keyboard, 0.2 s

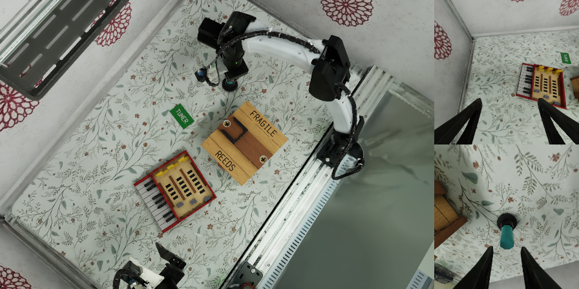R 44 884 405, 0 100 0, -41 0 91, 42. L -173 757 -151, -57 64 51, 67 1 75, 89. Camera 985, 0 98 19, 100 0 0

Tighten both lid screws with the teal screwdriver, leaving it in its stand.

R> f7 x7
